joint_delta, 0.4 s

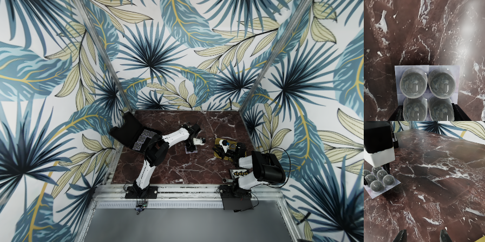R joints -11 89 13 43 -59 -27, 289 -212 76, 57 76 -30, 79 -61 -5, 34. L joints -45 123 98 -57 9 36, 291 -29 58, -4 -19 -98, -99 -12 6, 50. Camera -103 63 900, 62 -2 -78, -1 -100 2

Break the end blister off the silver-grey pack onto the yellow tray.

R638592490730594624501 L540436444538479425497
